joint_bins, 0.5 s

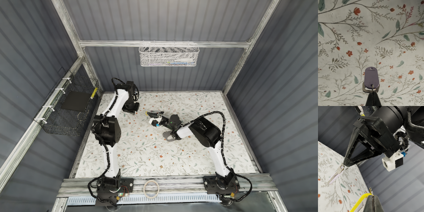R joints 41 131 65 77 -23 -47, 393 116 162, 44 88 17, 50 -41 76, 2. L joints -10 120 116 -82 3 2, 410 224 147, 5 -7 -100, -20 -98 6, 2. Camera -119 67 876, 63 -2 -78, -3 -100 1

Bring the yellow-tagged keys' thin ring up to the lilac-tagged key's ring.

127 168 169 148 103 77 0 128 128 128 128 128 128 0
